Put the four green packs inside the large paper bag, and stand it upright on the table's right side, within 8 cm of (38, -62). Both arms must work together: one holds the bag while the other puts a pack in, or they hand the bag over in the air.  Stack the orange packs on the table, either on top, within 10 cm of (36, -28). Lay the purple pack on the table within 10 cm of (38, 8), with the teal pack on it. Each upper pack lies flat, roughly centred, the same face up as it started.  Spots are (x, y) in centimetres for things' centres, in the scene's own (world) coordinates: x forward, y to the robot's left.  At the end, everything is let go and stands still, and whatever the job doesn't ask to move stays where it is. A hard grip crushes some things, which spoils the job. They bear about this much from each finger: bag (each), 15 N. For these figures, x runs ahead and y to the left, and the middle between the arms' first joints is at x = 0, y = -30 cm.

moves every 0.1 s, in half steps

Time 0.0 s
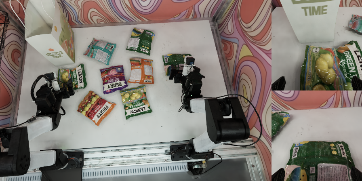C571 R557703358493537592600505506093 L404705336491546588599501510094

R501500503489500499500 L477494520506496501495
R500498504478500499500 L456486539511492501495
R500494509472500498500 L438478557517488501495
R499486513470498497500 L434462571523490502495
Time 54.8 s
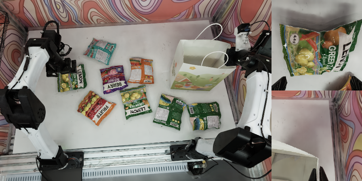C571 R596660352498574567600497506003 L413701342500600498599500516090

R511488501505504494500
R509488500503504495500
R505488498
R503488497
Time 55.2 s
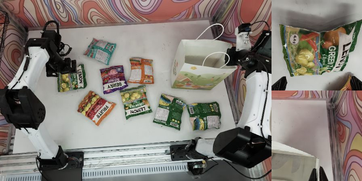C571 R597660352501574568600495504003 L413701342500600498599500516090

R501488498
R498490499
R498492499
R497492501
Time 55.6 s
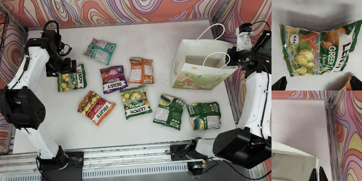C571 R598660352503574568600494503003 L413701342500600499599500516090

R496494500
R496494500
R496494500
R497494501
R496496500
R496500500
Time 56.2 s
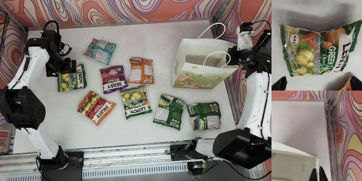C571 R598659352503573568600493503003 L413701342500600499599500516090

R496504498
R496502500
R496502500
hold
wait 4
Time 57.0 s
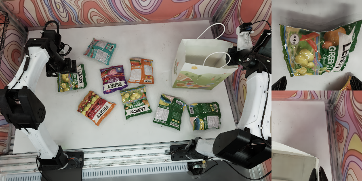C571 R597659352502573568600494503003 L413701342500600499599500516090

R500502500500500500540 L500498500500502500495
R500502500500500500540 L500498500500500500495
R502502501500500500524 L500498500500500500495
hold
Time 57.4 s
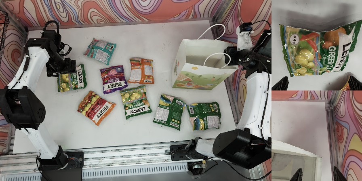C571 R597659352502573568600494503043 L413701342500600499599500516085

hold
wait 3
L500498500500500500509
L500498500500500500509
L500498500500502500506
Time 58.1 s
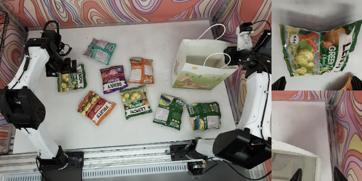C571 R597659352502573568600494503044 L413701342500600499599500516093

hold
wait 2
R500472500
R500442500
R500438500
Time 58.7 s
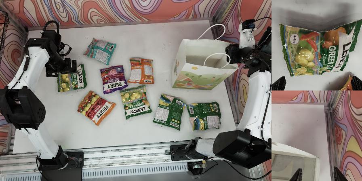C571 R598652352503571570600493503044 L413701342500600498599500516093

R498436495
R494450484489502506500
R494464484486502507500
R485488456484506506505
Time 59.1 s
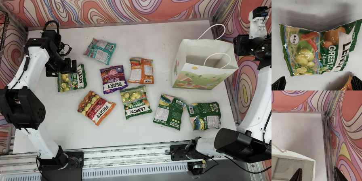C571 R598640353504569572600492503045 L413700342500600498599500515093

R475518426481512509505
R473528410479516508500
R471524401482518505505
R469522404486518502505
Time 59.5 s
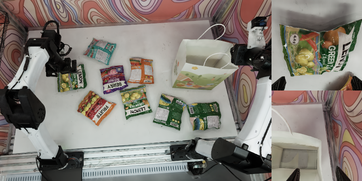C571 R594642341506574567600495497051 L413700342500600498599500515093

R469534404483518503500
R478530433485514504500
R482532434485514504505
R480536429483516503505
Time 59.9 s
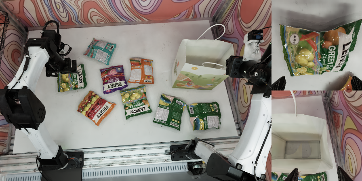C571 R590644330508576564600496491056 L413700342500600498599500515093

R472544412481518502500
R479530431486514502500
R480528429486514502505
R481534427484516501505
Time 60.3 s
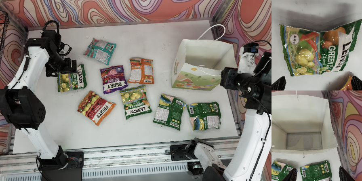C571 R586647320511579561599497486060 L413700342500600498599500515093

R474544413480518504500
R482534430484514501500
R479534431483518503506
R472542432480520504506
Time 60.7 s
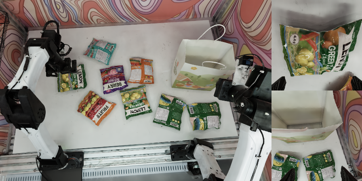C571 R581651310513581557598498481065 L413700342500600498599500515093

R462552421478524505500
R478540434481522502500
R472542445481528502505
R464548455480532504505
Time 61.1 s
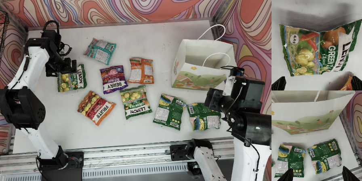C571 R573655301513584552597500476070 L413700342500600498599500515093

R446560455477534507500
R476544460481534502500
R480540473484540501500
R473542487484542501500
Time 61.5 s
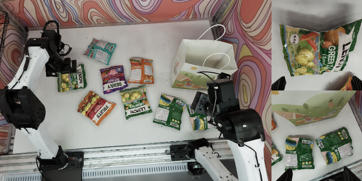C571 R564661298511589545594504468071 L413700342500600498599500515093

R450554494479540501500
R471544495483536499500
R474540499487536499507
R468538503489536499507
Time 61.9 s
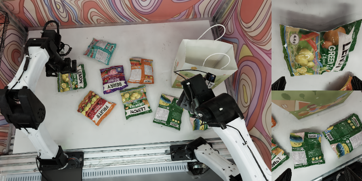C571 R554668299512593534590504456076 L413700342500600498599500515093

R448540507490534502500
R466534506492528498500
R462536511491528500500
R455536512492528503500
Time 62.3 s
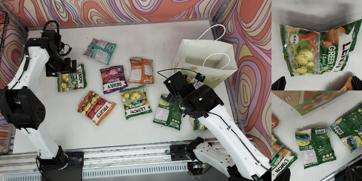C571 R546674301513595528584504445078 L413700342500600498599500515093

R440540510489530506500
R456530508492524503500
R451528510493524506507
R446524512492524507507
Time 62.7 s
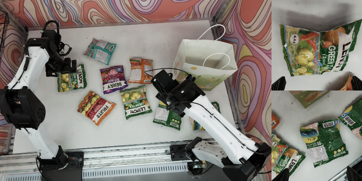C571 R537680303512597521577504436082 L413700342500600498599500515093

R432534515490526508500
R449528510491520505500
R449528510491522505509
R445526510491524505509
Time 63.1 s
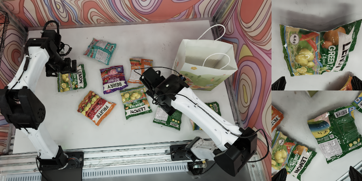C571 R527686306509598516570505428090 L413700342500600498599500515093

R430536514489526506506
R451530506490520502500
R451530506489520504500
R446528508489522506500
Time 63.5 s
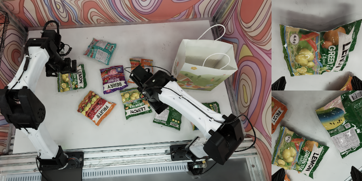C571 R519691308506599511563504422093 L413700342500600498599500515093

R435534512489522506500
R449534505488518501500
R460530501491516500500
R467522500491516500500
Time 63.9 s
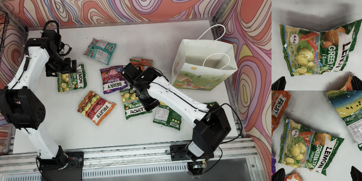C571 R508696310501600506554504416093 L413700342500600498599500515093

R469520501491514500500
R474520499490512498500
R482520496491508496500
R487516494492506494500
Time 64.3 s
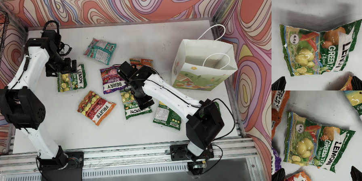C571 R503698312498600503549504413093 L413700342500600498599500515093

R490514493494506495500
R490514493494506493500
R493516492494506493500
R492516494493504492500
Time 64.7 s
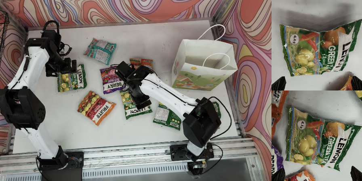C571 R500699312496600502546504412093 L413700342500600498599500515093

R497514492493504492500
R502510492493502490500
R508508488495500491500
R510508489495500491500
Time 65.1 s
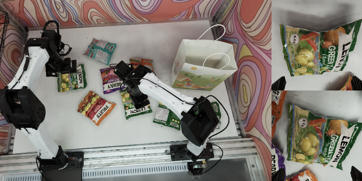C571 R499700313495600502545504411093 L413700342500600498599500515093

R510508487494498489500
R512508488494498489500
R512508488494498489500
R513506491495500491500
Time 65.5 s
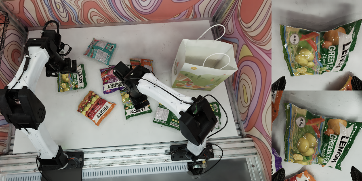C571 R498701312497600500546502411093 L413700342500600498599500515093

R511502494499500493500
R509500500
R506500501
hold
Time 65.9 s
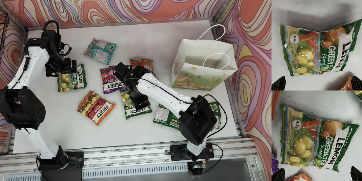C571 R500701311500600499546499411093 L413700342500600498599500515093

hold
hold
hold
R496522498 L502524501
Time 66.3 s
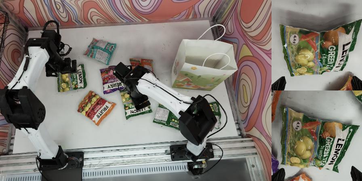C571 R500701311500600500546500411093 L413700342500600499599500515093

R493544497 L506546501
R493564497 L505564498
R494574499 L505574498
R491570505 L505572503
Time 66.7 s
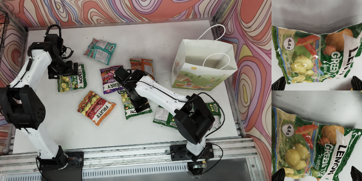C571 R500708310502600498546498411093 L413706342500600498599500515093

R490564507 L505572504
R490554508504500506500 L504572502
R494552504 L504570500
R497546501 L503562499
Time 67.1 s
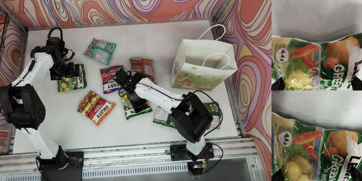C571 R499715311500600501546501411093 L413712343500600502599499515093

R502542496 L504558495494502499500
R498524499 L504552491491502500500
R498514499 L504548486489500499500
R498512499 L504546486489500499500
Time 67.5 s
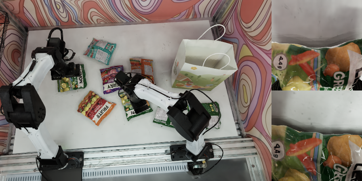C571 R500718311501600500546500411093 L413713344500600504599499515093

R499512497 L503544484489500499500
R499510497 L503544484489502499500
R499510497 L503544484487502500500
R498508499 L502538486489500499500
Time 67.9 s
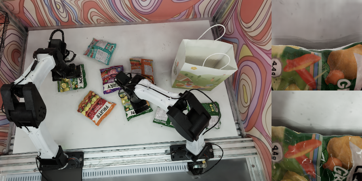C571 R500719311500600500546500411093 L413717343500600501599499515093

R498506499 L502524490494500499500
R499504497 L502506496
L501498503
R501500498498502499495 L503496503502500501496
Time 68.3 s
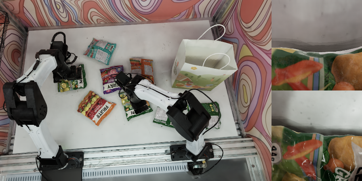C571 R499719311499600500546500411092 L413719342500600498599500515093

R501500498498500499495 L501494503
L501494503
L499494502
R503498499 L499494502
L499494502
L499494502500500500495
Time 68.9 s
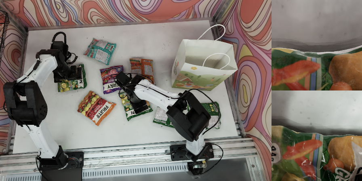C571 R499719311499600500546500411089 L413719342500600498599500515090

R501496498 L499492502500500500495
R501496498498500499495 L499492502500500500495
R501496498498500499495 L499492502500500500495
R500496500500500500495 L499492502500500500495
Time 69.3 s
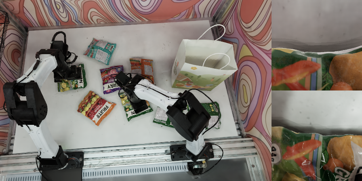C571 R499719311500600500546500411085 L413719342500600498599500515088

R500496500 L500494500500500500508
R500496500 L500496500
R499494502
R499494502500500500495
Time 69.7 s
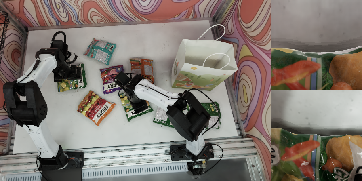C571 R499719310500600499546499411083 L413718342500600498599500515088

R499494502502500501495 L500496500
R498494504502500501495 L499496502
R496494505502500501495 L499496502
R486458507502500501495 L499466502
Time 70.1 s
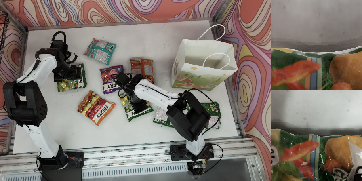C571 R500718310501600498546498411081 L413718342500600498599500515088

R477424507504500502495 L499436502
R472398507504500502508 L500410500
R478388496 L500398496
R500392491502498492500 L499422488
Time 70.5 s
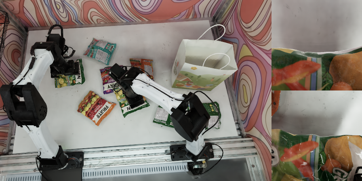C571 R494704314497600501547502412081 L413707344500600499599500515088

R519398493505494489500 L499450484
R535412496507492485500 L499478482
R551416504513488482500 L500488487
R561412511519484482500 L499490493
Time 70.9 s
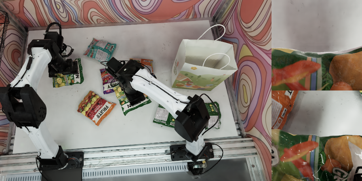C571 R496692314503600503550501413081 L413704343500600497599500515088

R569406519524482482500 L499490497
R558422518521484488500 L500490500
R560422523523484489500 L500492500
R563422527524484487500
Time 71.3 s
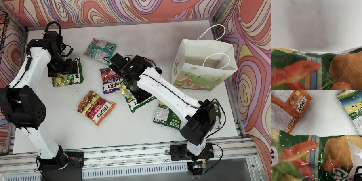C571 R503682316508599510557504418081 L413702343500600499599500515088

R565414530527482484500
R553424524524486487500 L499504497
R557422524526484488500 L499504497
R561420526526482488500 L499504497
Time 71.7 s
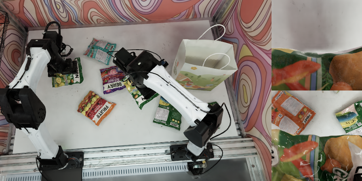C571 R509673319512598519563507423081 L413702342500600499599500515088

R569412532530482487500 L501504498
R555422528529486489500
R556420526529484489500
R557420529532482488500
